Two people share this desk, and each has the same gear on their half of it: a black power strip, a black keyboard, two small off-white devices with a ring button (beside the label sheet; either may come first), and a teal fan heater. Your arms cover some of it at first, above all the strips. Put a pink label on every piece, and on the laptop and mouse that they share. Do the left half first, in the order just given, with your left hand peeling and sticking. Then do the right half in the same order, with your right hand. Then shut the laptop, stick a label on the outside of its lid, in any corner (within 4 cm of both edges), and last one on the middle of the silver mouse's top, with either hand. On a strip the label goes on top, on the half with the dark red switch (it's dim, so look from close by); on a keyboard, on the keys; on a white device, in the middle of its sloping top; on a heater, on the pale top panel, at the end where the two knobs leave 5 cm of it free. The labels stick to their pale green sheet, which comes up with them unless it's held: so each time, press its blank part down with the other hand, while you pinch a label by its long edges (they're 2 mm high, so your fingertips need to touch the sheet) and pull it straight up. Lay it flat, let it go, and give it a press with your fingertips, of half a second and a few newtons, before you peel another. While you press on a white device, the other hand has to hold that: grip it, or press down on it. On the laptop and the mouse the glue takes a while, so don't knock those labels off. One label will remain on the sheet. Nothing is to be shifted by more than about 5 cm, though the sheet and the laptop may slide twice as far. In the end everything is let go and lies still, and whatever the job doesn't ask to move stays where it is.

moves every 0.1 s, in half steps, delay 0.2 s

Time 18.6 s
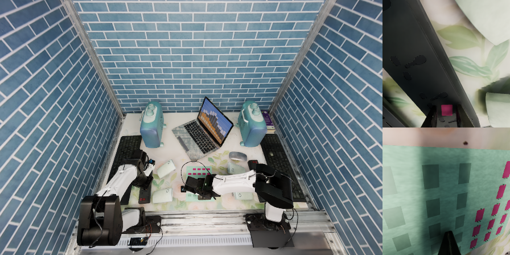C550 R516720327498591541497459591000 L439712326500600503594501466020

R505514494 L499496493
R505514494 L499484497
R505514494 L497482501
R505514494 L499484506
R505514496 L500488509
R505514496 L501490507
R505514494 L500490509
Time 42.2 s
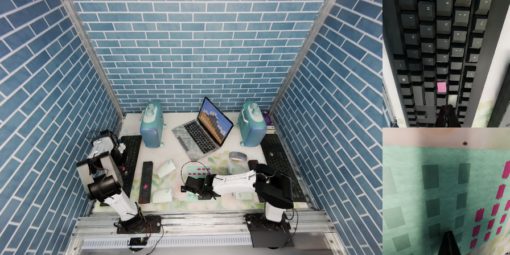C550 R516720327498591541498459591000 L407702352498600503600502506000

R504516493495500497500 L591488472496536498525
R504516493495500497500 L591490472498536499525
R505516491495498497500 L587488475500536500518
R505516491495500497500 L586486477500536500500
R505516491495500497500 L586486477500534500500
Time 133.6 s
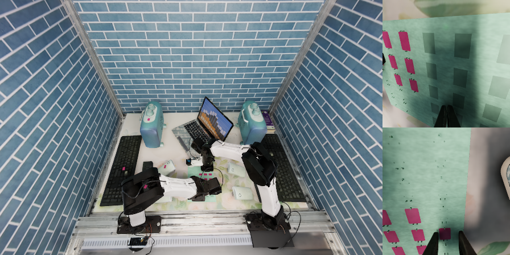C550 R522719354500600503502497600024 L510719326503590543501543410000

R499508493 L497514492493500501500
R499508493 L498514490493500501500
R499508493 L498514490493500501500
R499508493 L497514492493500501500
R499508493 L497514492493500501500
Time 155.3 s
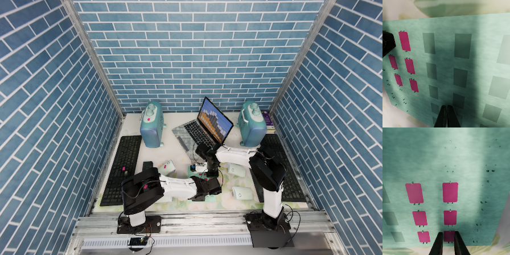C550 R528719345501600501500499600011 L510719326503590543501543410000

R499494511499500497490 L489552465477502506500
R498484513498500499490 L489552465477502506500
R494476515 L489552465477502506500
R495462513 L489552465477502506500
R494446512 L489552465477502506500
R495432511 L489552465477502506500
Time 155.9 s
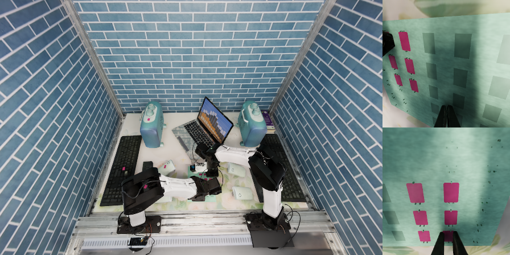C550 R528719345502600499499501600011 L510719326503590543501543410000

R499422506 L489552465477502506500
R511414501501510507490 L489552465477502506500
R522404496500520513490 L489552465477502506500
R544406489497528519490 L491542473480502503500
R560414484494536520490 L493534478485502503500
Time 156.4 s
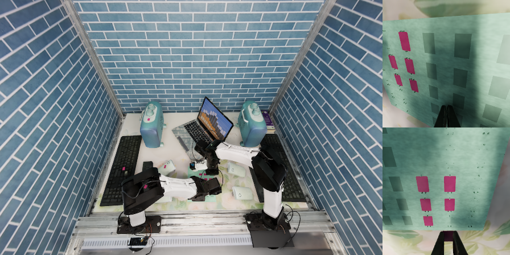C550 R529711344502600498500502600011 L510719326503590543501543410000

R575434473491538518490 L496524487490500502500
R575446467488538519490 L499514493493500501500
R572456461488536519490 L501498498497500501500
R570458460489536521490 L501484503500500500500
R566464455491536522490 L504466502
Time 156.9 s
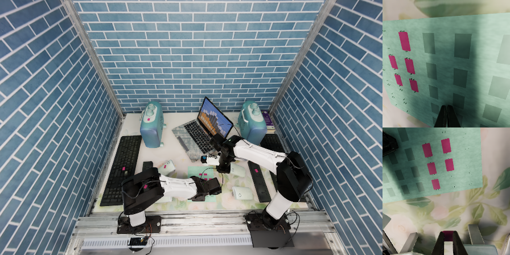C550 R541701341492600495520506598011 L510719326503590543501543410000

R565468452491536522490 L503448504
R562474449491536522490 L513438500497502485500
R560478448491536522490 L531426500496502469500
R560484445491534522490 L559424499494504450500
R558488444491534522490 L571434498493506443500
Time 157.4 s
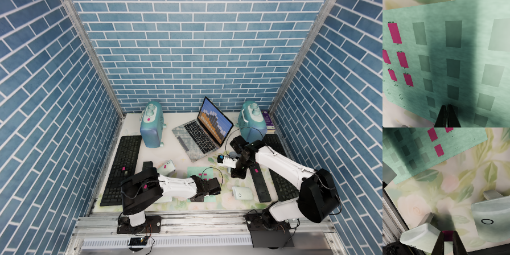C550 R556697333479598493540515590011 L508717324500592539499539408000

R554496442491532522490 L578448497493506440500
R550502442491530522490 L587452497492506437500
R536512447494526521490 L598448498492506433540
R522520453494522520490 L604444499495506427540
R502520470496516516490 L607440501494506425540
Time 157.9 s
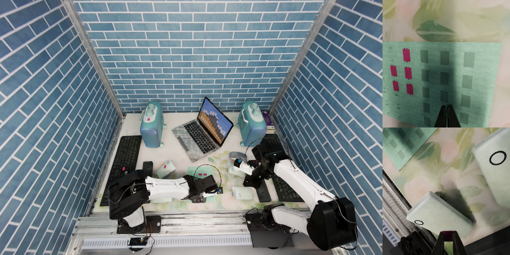C550 R569699322467594493559526576011 L515714320523592530504530405006

R489518486499512515490 L609436502495504423540
R486506502503508511490 L613428504493502422540
R488498510506508510490 L614426505494502420528
R492490512507506508490 L614428505493502422512
R495488511506506505490 L612432506493502422505
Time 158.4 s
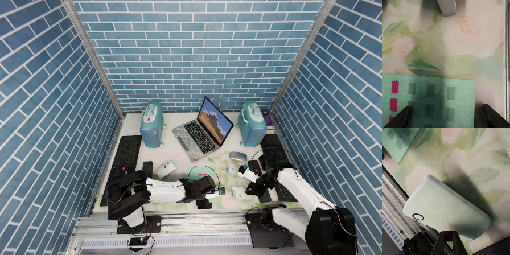C550 R571705316460591492564534569011 L526714316551584520507519402084

R495488506504504505490 L611434507492504424500
R495488506504504505490 L610430509493504422500
R497490505503504504490 L605422514494502425500
R498492504 L598418514496502428500
R498494504 L585416519498502434500
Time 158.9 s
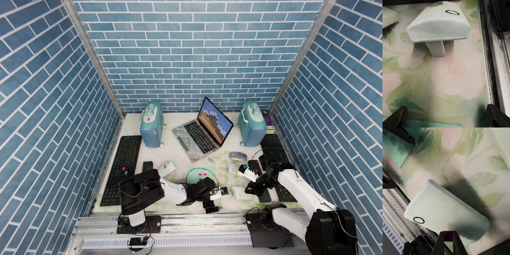C550 R570704317458591494564534569011 L539716313574567511509507401092

R501496503 L575416520500500439500
R501496503 L573420524502500452500
R501496503 L571424523504498462500
R501496503 L569424524508498468500
R499496502 L569424524509498469500
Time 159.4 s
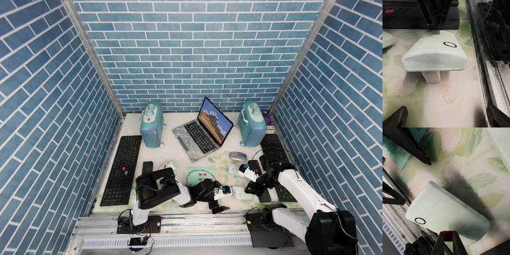C550 R570704317457590495565534568011 L548716312586551506508498400092

L560430524507498472500
L556436522508498475500
L553438518507498477500
L553440518507498477500
L553442516506496479500
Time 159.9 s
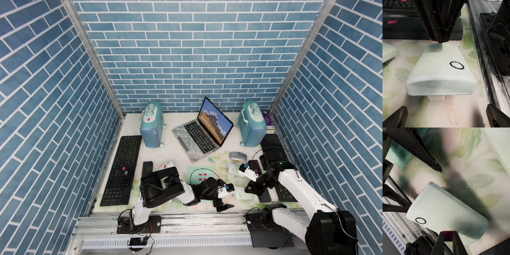C550 R570704317457590495565534568011 L553714314588548507508499400092

L547444518506496479500
L541444517506496479500
L536444518506496480500
L533444519507496481500
L533442519508496480500
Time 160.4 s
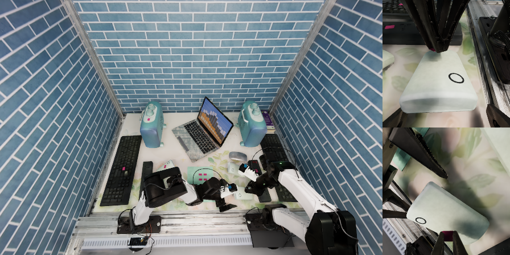C550 R570704317457590495565534568011 L556714314588547506508498400092

L533442519508496480500
L529448517507496481500
L520458513506498485500
L511472505503498490500
L504484502
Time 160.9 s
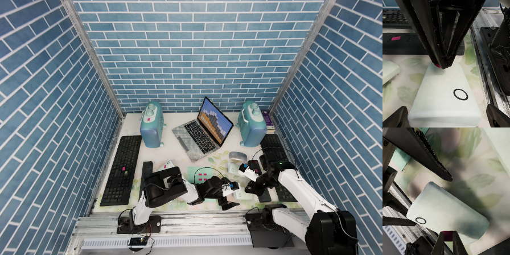C550 R570704317457590495565534568011 L559710316590542508509500400092

L502490501
L500492500
L500494500
L500494500
L500494500
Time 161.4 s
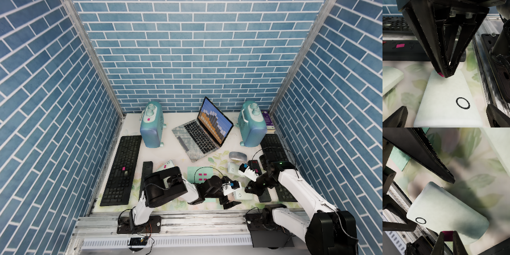C550 R570704317457590495565534568011 L560708317592539509510501400092

L500496500
L500496500
L500496500
L500496500
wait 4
R498508495
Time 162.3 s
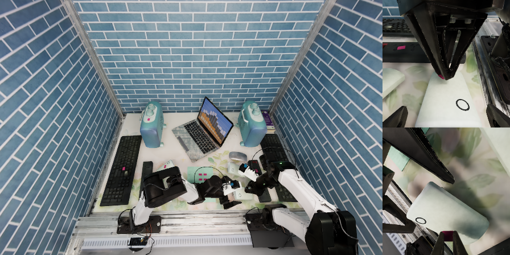C550 R570703317457590495565534568011 L560707317592538509510501400092

R497518489
R494524490 L498504499499500502492
R490532488 L499504497499500502492
R491530491 L499502497499500502482
R492528494 L498502499499500502487
R496522495 L498502499500500500478
R496518494 L500500500500500500484
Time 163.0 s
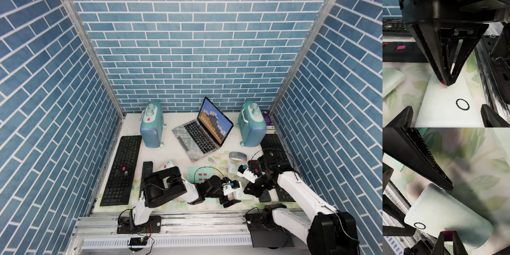C550 R569706317457590496565533569011 L560707317592539509510501400072

R499514493 L500500500500500500491
R498514490 L500500500500500500492
R499514488 L500500500500500500492
R499516488 L500500500500500500492
R501512489
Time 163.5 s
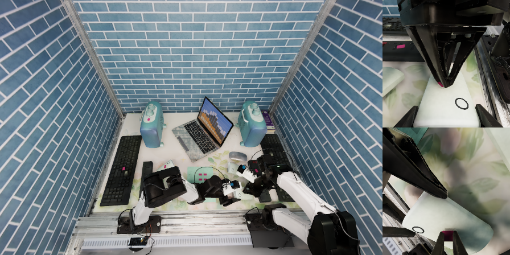C550 R568707317457590497565533568011 L560708317592539509510500401065

R501510489
R503508490
R503506490
R503506490498498499514
R502506492498498499510
R502506492498498499508
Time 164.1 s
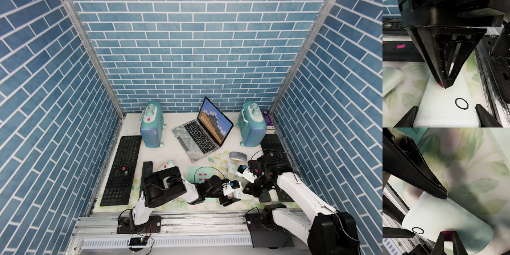C550 R568707317457590498565533569011 L560708317592539509510500401065

R502502496
R502502496
R502502496
R502502496
R504496497
R504490500
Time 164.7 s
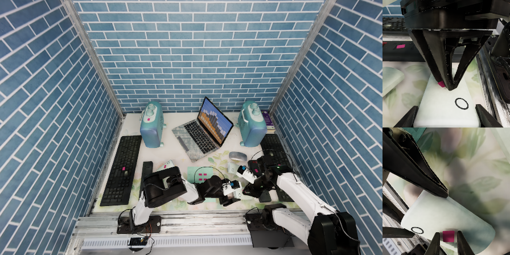C550 R568707317457590497565533569021 L560708317592539509510500401065

R506484501
R505480503
R504480505
R502480510
R502482514
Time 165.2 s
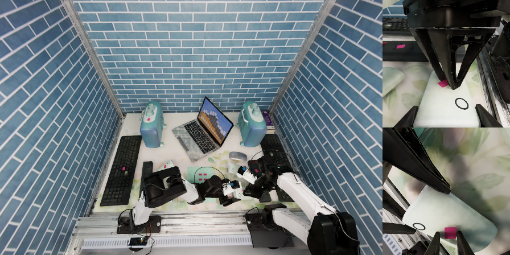C550 R569707315458590495564534569021 L560708317592539509510500400065

R502484514
R501484516
R501484516
R502488514
R500494509
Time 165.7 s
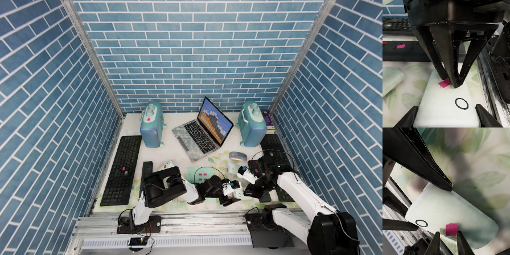C550 R569706316458590495564534569021 L560708317592539509510500400065

hold
hold
hold
R502500501500500500479
R503500499500500500479
R500504500500500500493
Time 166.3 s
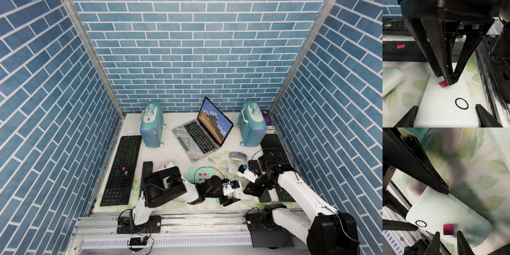C550 R569705317457590496564533569006 L560708317592539509510500400065

R496510498
R496514495
R496520494
R495524488
R495528484
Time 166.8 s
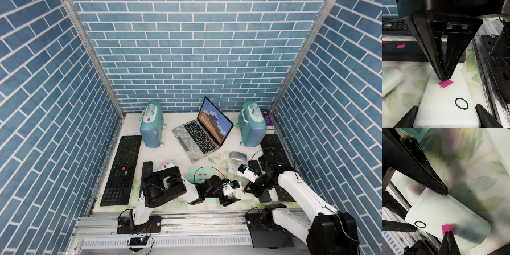C550 R569705317457590497564532569000 L560708317592539509510500400065

R496524487
R497520487
R497520485
R497518485
R497518485
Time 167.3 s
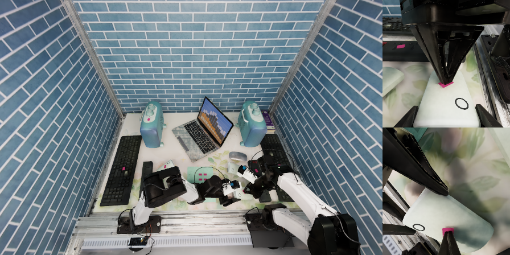C550 R569706317458591498565532569000 L560708317592539509510500400065

R497518485
R498518486493500501500
R498518486493500501500
R497518485493500501500
R497518485493500501500
